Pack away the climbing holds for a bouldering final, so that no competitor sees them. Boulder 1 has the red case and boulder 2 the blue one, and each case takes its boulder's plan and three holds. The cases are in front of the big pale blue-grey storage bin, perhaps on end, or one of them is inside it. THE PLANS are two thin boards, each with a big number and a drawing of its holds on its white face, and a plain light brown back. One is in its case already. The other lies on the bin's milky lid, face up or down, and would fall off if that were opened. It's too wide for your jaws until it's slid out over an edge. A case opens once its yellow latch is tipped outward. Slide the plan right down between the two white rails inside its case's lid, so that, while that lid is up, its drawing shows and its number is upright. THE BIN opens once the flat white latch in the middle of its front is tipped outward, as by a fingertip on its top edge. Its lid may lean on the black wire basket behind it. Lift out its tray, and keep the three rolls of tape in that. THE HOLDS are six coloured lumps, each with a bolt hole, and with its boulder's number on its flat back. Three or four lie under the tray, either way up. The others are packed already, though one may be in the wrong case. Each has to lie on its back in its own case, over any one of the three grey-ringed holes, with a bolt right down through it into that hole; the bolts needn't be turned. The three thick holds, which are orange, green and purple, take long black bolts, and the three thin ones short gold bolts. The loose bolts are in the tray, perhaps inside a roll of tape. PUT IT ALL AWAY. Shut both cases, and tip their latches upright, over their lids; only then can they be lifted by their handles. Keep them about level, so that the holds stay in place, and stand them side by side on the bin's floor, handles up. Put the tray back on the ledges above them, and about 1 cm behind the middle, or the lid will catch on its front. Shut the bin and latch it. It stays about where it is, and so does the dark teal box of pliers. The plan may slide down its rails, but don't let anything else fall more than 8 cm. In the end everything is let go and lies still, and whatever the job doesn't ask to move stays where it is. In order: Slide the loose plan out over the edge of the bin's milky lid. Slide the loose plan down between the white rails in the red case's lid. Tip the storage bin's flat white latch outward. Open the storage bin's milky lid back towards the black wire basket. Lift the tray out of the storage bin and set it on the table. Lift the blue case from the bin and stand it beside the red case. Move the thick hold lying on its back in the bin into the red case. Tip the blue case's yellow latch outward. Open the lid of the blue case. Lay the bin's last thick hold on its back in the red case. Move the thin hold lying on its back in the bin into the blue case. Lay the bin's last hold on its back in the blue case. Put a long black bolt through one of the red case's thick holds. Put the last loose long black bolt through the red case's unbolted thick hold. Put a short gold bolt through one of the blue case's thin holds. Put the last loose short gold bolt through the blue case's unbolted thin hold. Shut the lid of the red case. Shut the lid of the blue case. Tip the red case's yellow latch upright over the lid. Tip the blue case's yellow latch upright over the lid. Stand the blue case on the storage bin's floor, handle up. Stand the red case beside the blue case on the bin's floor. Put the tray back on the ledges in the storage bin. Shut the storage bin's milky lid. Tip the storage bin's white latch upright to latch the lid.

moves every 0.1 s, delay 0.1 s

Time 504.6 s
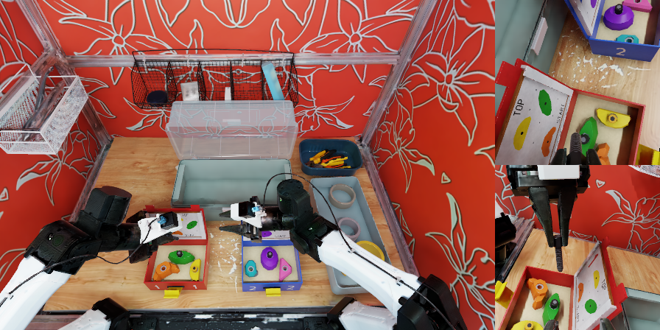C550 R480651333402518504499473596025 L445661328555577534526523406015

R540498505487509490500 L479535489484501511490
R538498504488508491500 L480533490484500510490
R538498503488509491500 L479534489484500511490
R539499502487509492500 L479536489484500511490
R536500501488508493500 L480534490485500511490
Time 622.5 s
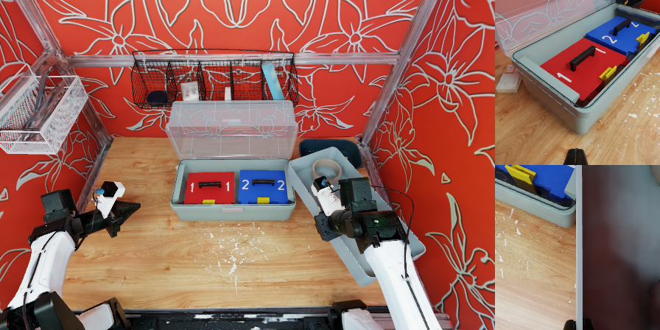C550 R546668344480583552592497540002 L415670357569538561566500425000

R459485484502472501499
R455485489503472501499
R452487496503472502499
R451489501503473502499
R463488504503480503499
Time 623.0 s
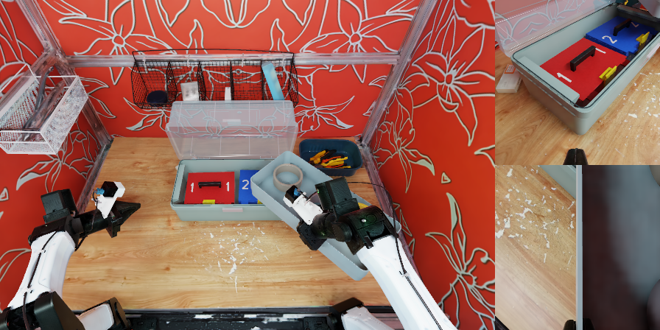C550 R528667337463585538570498571002 L415670357569538561566500425000

R461487510505481504499
R459485514506481505499
R461486515506482504499
R457487517506480505499
R456488518506479506499
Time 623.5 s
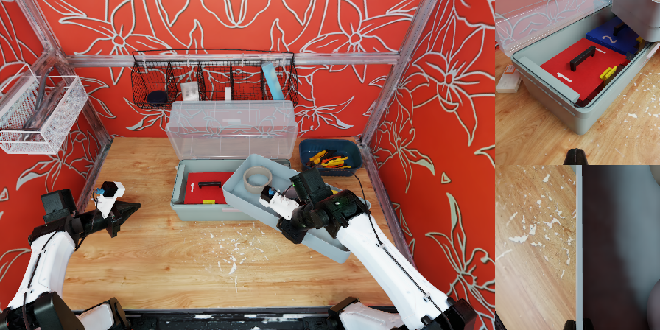C550 R515669340457586528553499585002 L415670357569538561566500425000

R459487515506480506499
R457488517505479506499
R456489518505478506499
R460488516505480507499
R458491516505478507499
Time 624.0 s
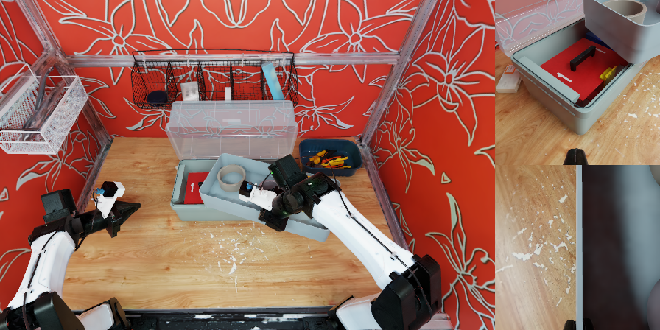C550 R503671348452586518534499594002 L415670357569538561566500425000

R457491515504477507499
R460489513503479507499
R464491513503480507499
R470491510502482507499
R473491510502484506499
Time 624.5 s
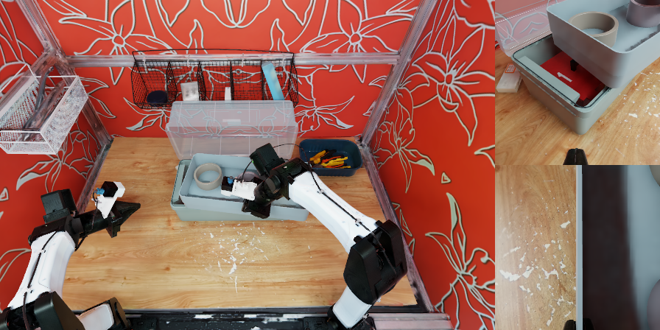C550 R491674356448585510514497599002 L415671357569539561566500425000

R478491505501487506499
R484491502500490506499
R488491501499492506499
R489490502499493506499
R489490503499494506499
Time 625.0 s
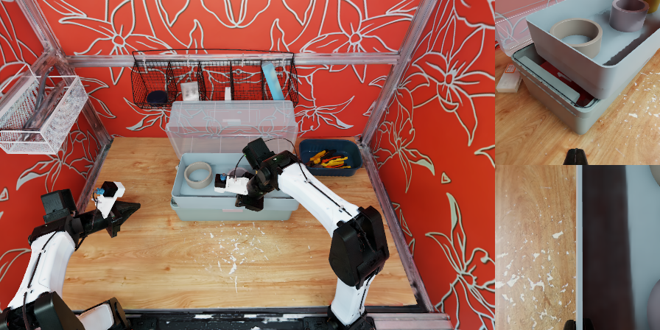C550 R486676362447585506505495600002 L415671357569539561566500425000

R490490502498494506499
R491489502498495506499
R492490503498495506499
R493490501498495506499
R493489499498496506499
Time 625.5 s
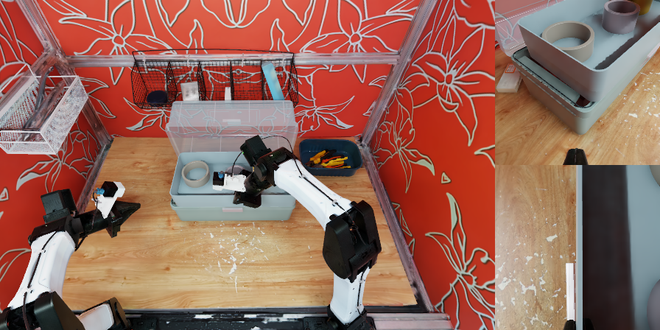C550 R485677365447585505502495600002 L415671357569539561566500425000

R493487496498496506499
R493486495498496506499
R493486495499496506499
R493486495498496506499
R494488495498497506499
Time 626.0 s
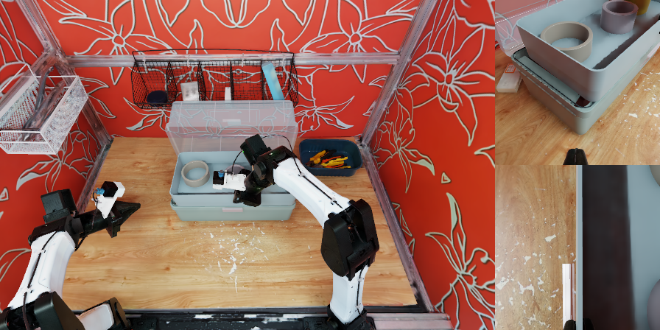C550 R484677365446584504501496600002 L415671357569539561566500425000

R495491496499498504499
R497496497499498503499
R499499498
hold
hold
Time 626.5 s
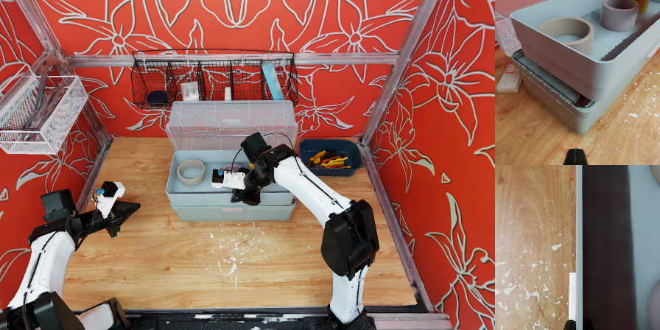C550 R483674364443582502498497600002 L415671357569539561566500425000

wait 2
R501502506
R502505512
R501507517
R501509519
R500511516
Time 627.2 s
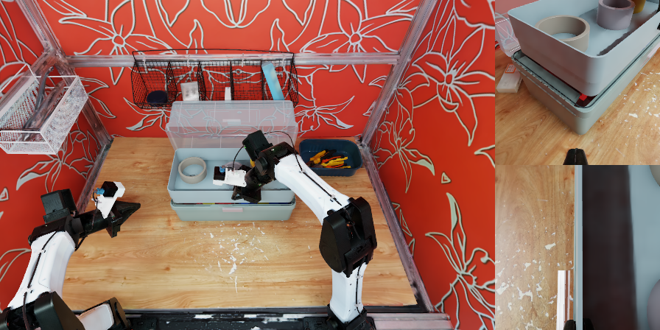C550 R484675368442582502499497600002 L415671357569539561566500425000

R499511512
R498508507
R498504503
R497500502
R497499502
